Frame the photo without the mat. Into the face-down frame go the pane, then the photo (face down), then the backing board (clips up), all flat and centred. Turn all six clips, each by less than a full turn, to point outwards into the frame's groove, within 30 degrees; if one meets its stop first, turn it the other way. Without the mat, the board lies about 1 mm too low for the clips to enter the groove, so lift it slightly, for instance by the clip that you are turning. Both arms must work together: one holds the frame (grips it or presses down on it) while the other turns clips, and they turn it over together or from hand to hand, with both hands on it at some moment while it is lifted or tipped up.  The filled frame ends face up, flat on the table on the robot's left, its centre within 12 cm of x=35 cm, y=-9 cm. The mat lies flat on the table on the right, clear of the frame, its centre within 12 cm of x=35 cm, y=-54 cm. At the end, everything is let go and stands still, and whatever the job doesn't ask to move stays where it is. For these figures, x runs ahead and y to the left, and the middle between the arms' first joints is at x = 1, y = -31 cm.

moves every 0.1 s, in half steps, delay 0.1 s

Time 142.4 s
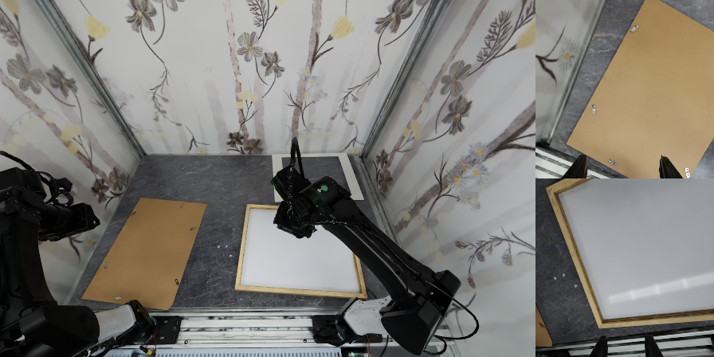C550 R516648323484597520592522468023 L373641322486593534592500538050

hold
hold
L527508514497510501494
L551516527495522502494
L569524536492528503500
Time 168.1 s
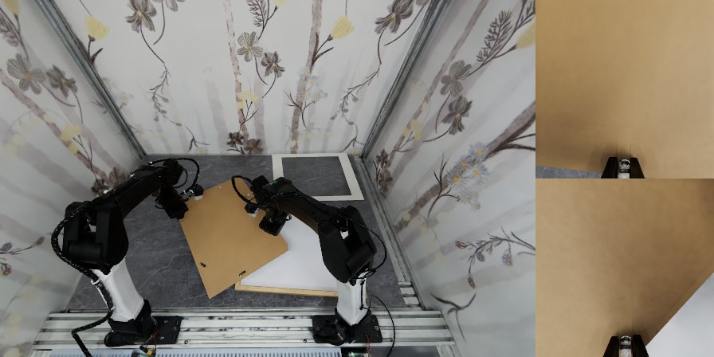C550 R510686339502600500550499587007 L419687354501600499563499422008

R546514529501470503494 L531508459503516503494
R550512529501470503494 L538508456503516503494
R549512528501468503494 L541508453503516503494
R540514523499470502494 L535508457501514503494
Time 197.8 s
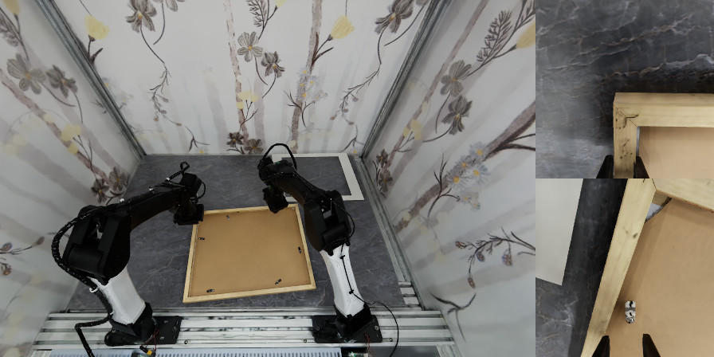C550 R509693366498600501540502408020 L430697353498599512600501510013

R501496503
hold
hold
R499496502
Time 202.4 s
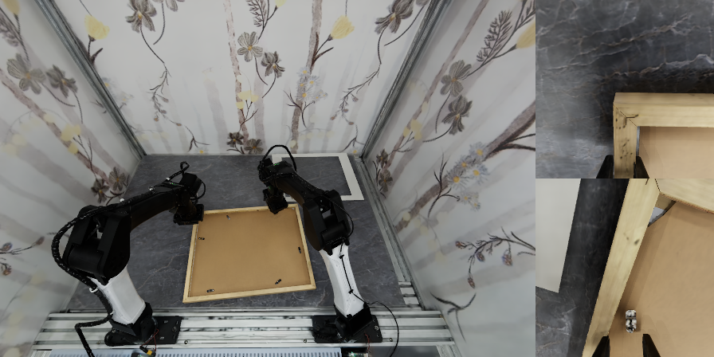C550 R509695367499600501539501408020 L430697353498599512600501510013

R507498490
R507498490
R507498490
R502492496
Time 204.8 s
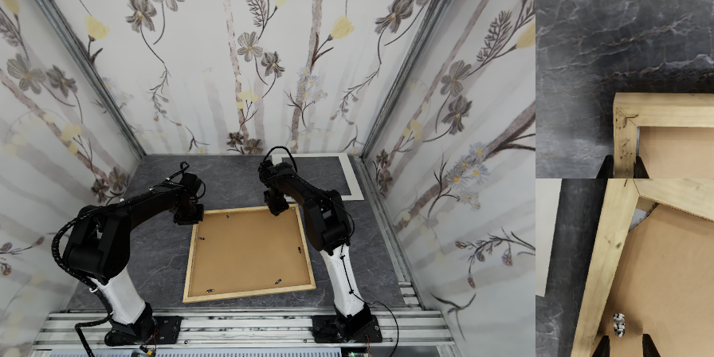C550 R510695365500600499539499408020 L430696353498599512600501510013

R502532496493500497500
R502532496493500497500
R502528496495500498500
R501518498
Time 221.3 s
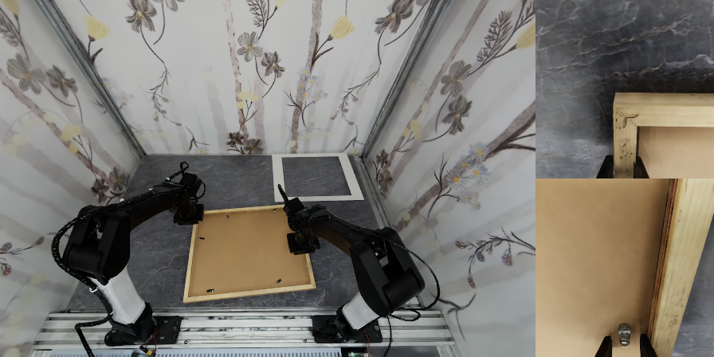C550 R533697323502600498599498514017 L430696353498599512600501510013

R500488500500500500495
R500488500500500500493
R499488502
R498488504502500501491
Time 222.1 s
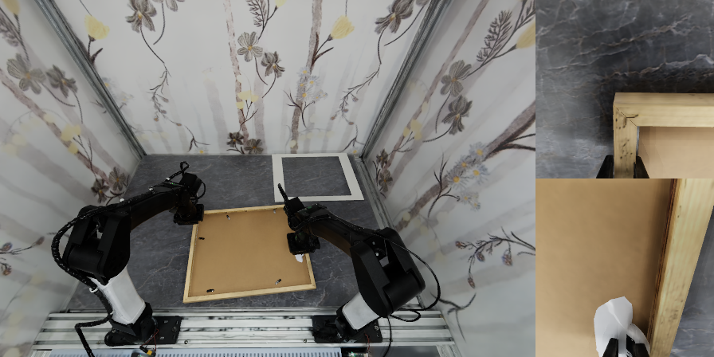C550 R533696323502600497599499513008 L430696353498599512600501510013

R498494504
R498492504503500499493
R498494504
R500494504
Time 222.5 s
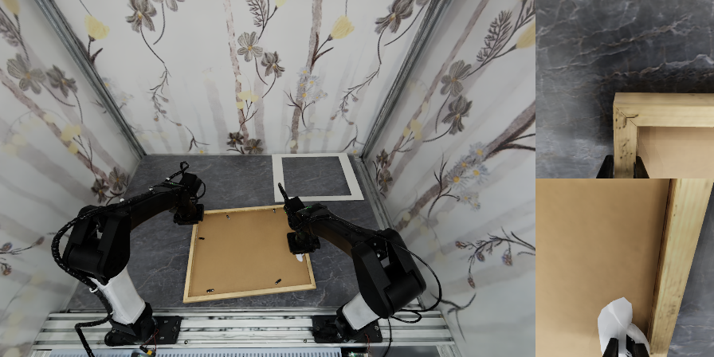C550 R533696323502600498599499513008 L430696353498599512600501510013

R500496504
R500496504
R500498504
R500498504
R500498504503532499493
R500498504503564499493
R500498504503594497493
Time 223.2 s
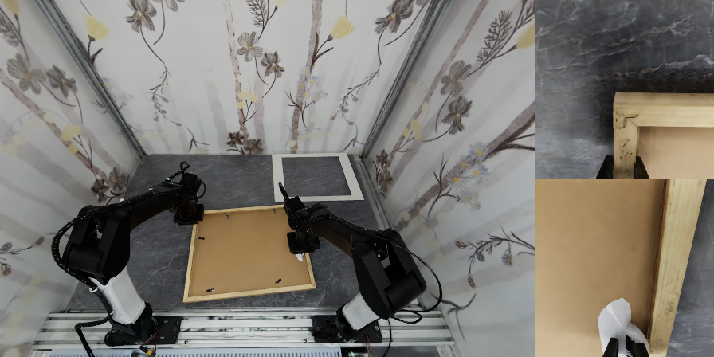C550 R533695323502600497600498509008 L430696353498599513600500510013

R500500500500500500493
R500500500500500500493
R497500507503494503493
R493500506
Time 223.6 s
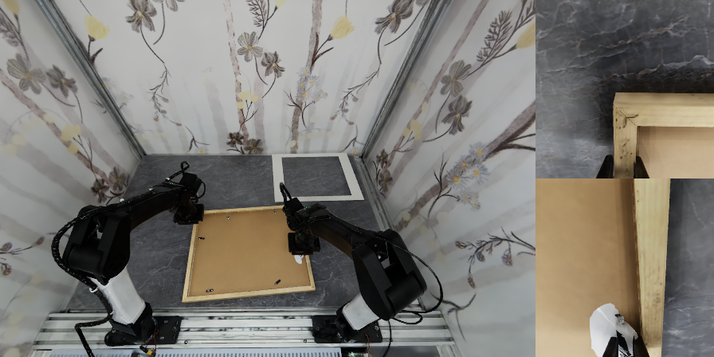C550 R533695321504600496600496500008 L430696353498599513600501508013

R493502506
R491502505
R490510508
R491516511
R489520515
R488526517
R489530519
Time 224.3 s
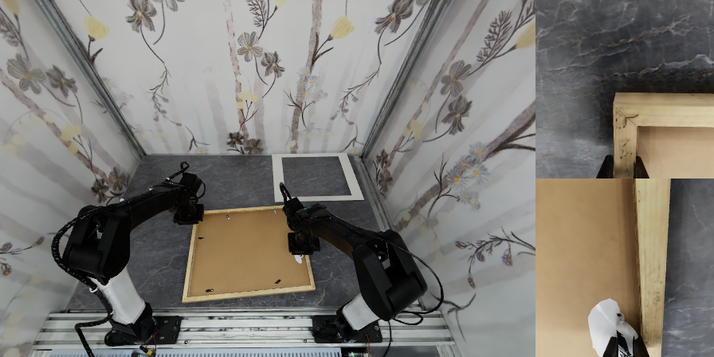C550 R533695322504600496600496501008 L430696353498599513600501509013

R490530517
R491526516
R492522512
R493518510
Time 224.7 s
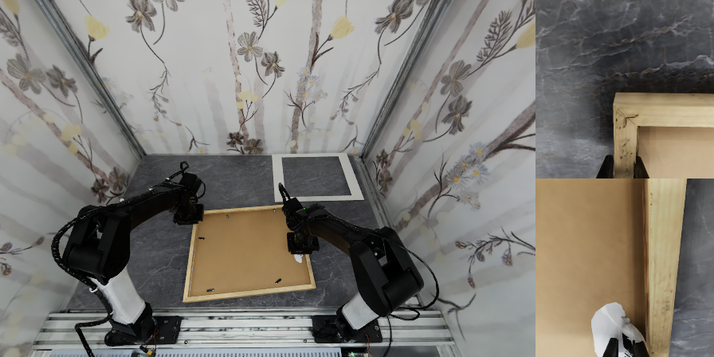C550 R533697323504600497600496502008 L430696353498599513600501510013

R493518510
R493516510
R493516510
R496514509502524501493
R496514509502544501493
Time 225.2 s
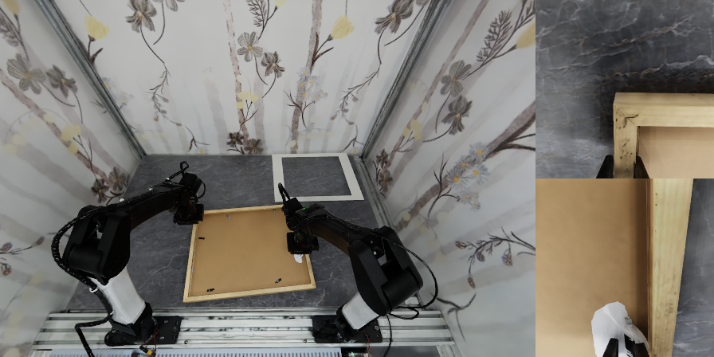C550 R533697323504600497600496502008 L430696353498599513599501510013

R500500500500500500493
R500500500500500500493
hold
hold
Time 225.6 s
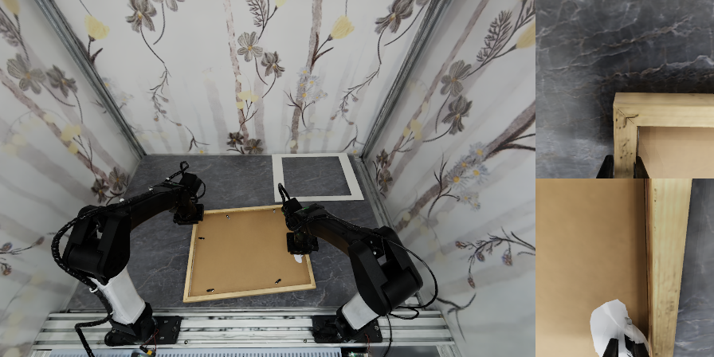C550 R532697322504600496600496501008 L430696353498599513599501510013

hold
R501498503500490500493
R504494506499478502493
R504494506499478502493
R501496503499482502493
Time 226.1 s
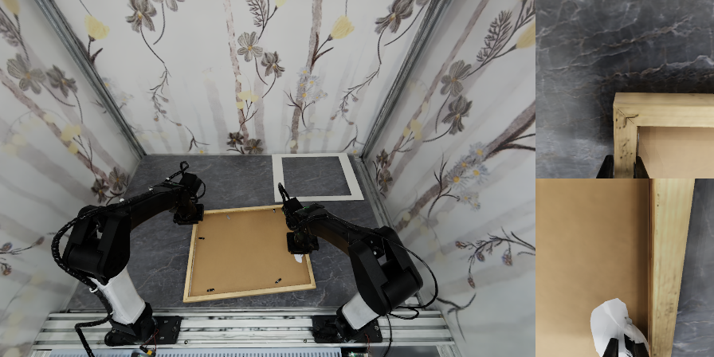C550 R533697323504600496600496504008 L430696353498599513599501510013

R497498501500488500494
R497500501500490500494
R497502501500492500494
R497502501500494500494
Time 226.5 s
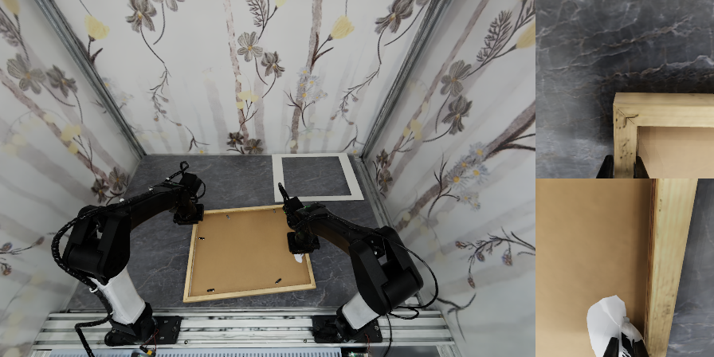C550 R533696323504600496600497508007 L430696353498599513599501510013

R497502501500494500494
hold
hold
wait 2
R499502502500516500494
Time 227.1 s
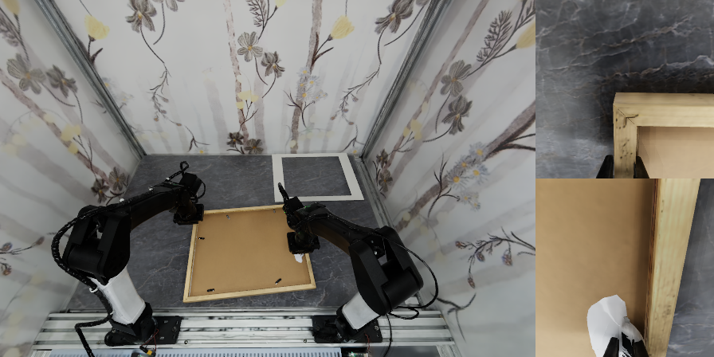C550 R533696323504600496600497509007 L430696353498599513599501510013

R499502502500536500494
R499502502501556498494
R500500500500500500494
R500500500500500500494
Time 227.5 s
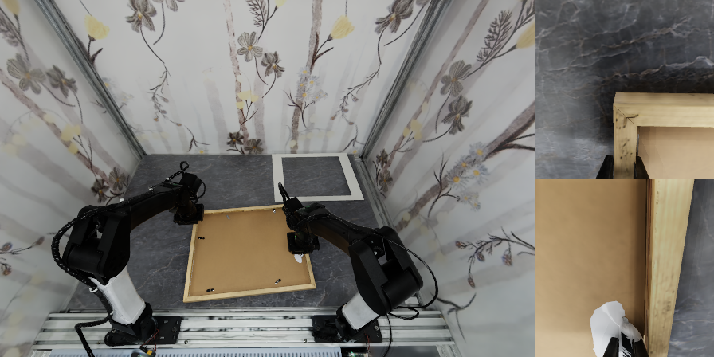C550 R533696323504600496600496505007 L430696353498599513600501510013

hold
hold
hold
R502504501500492500494
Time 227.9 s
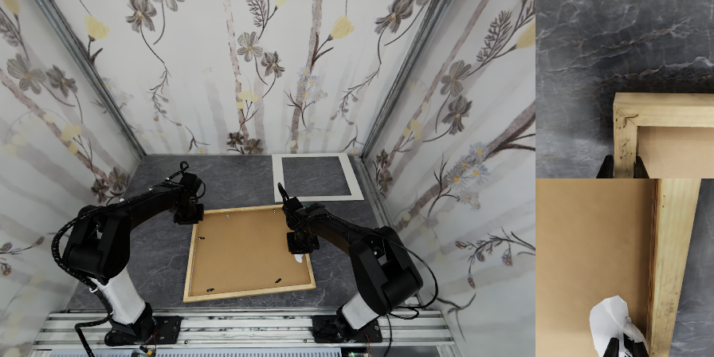C550 R533696323504600496600496506007 L430696353498599513600500510013

R502506501498480499494
R502506501498482499494
R501506498498484499494
R501506498498488499494
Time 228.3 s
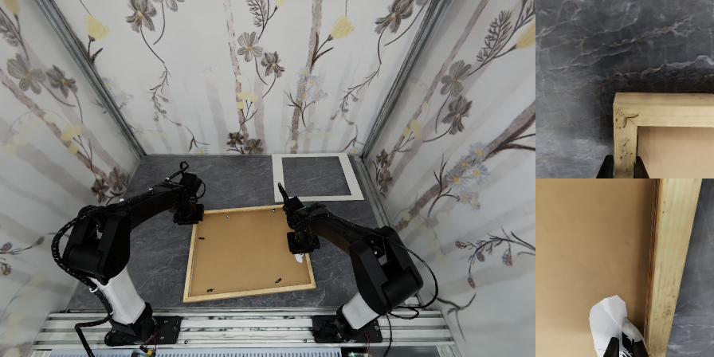C550 R533696323504600496599497510007 L430696353498599513599501510013

R499504497498490499494
R499502497498490499494
R499502497498492499494
R501502498498492499494
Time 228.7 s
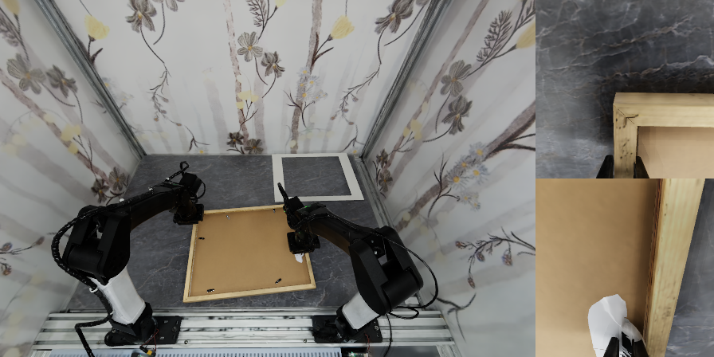C550 R533696323504600497599497511007 L430696353498599513599501510013

R499502497498494499494
R499502497498494499494
R499502497498494499494
hold
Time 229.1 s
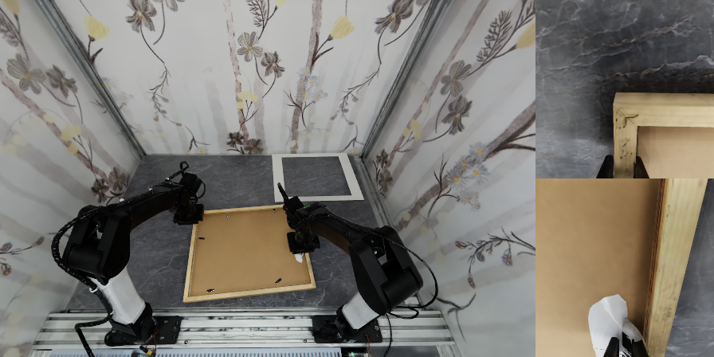C550 R533696324504600497599497512007 L430696353498599513599501510013

hold
R500502496
R500502496
R502502496
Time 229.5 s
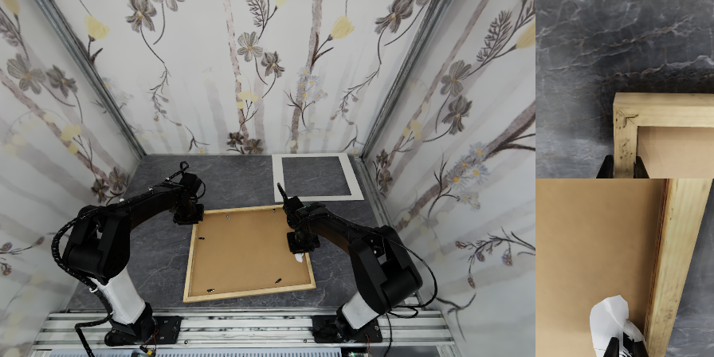C550 R533696324504600497599497513007 L430696353498599513599501510013

R502502496
R502502496
R500500496
R502500496
hold
R501500498500520500494
R501500498501542498494
R499500497501562498494
R500500500500500500494
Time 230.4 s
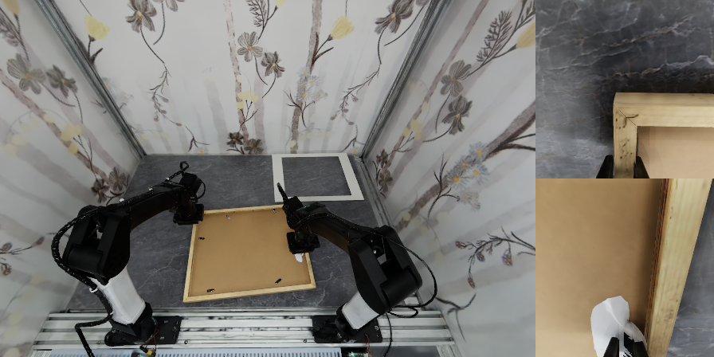C550 R533697324504600496599497512007 L430696353498599513599501510013

R500500500500500500494
hold
hold
R502500501500506500494
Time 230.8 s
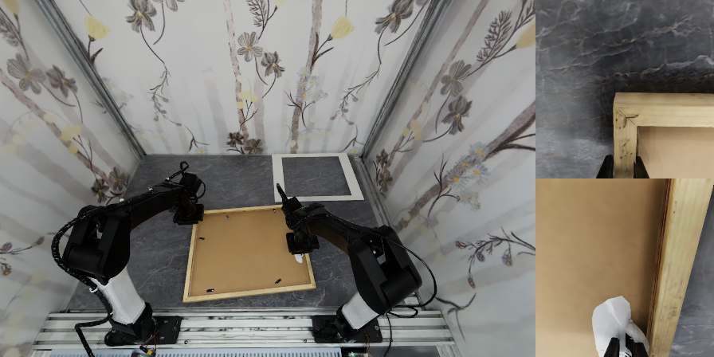C550 R533697323504600496599496511007 L430696353498599513599501510013

R501494503500494500495
R502488505499482502495
R501488507499484502495
R503490503499488502495
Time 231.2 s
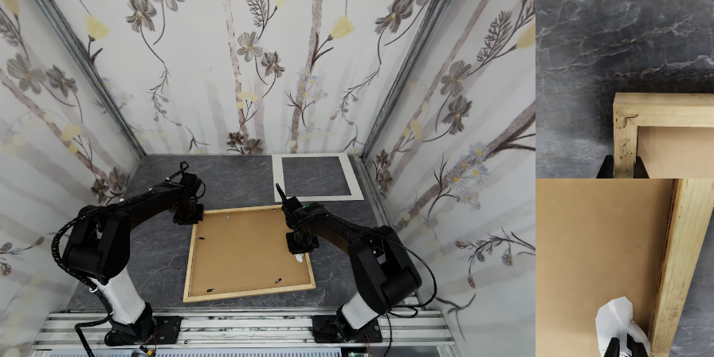C550 R533696324504600497599496515007 L430696353498599513599501510013

R502496501500492500495
R502498501
R500500500
R501504498
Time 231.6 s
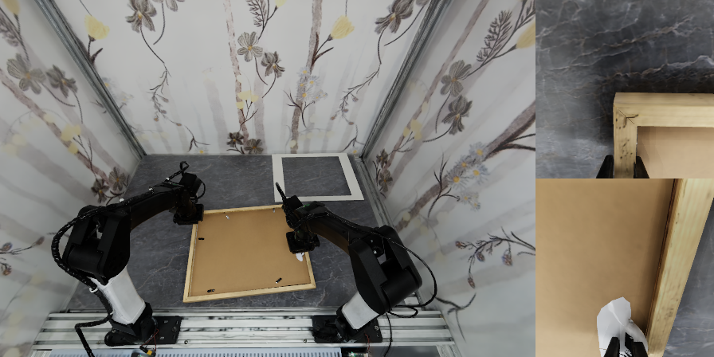C550 R533696324505600497598496517006 L430696353498599513599501510013

R501502498
hold
R502502496
R502502496
R502502496
R502502496
R502502496
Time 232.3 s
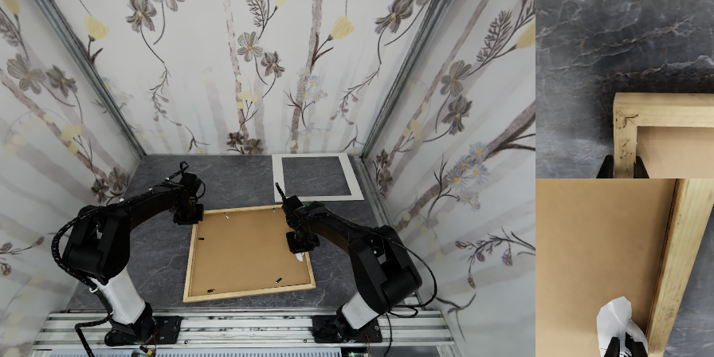C550 R533696324505600497598496518006 L430696353498599513599501510013

R502502496
R503502497
R503502497498506499500
R503502497498510499500
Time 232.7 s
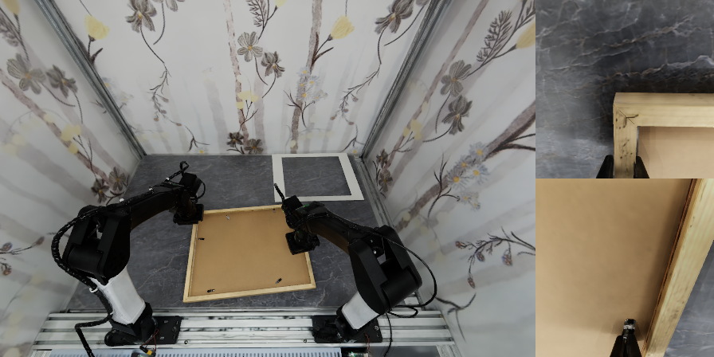C550 R533696324505600497597496523000 L430696353498599513599501510013

R503502497498510499500
R503502499500510500500
R503502499500508500500
R503502499500506500500
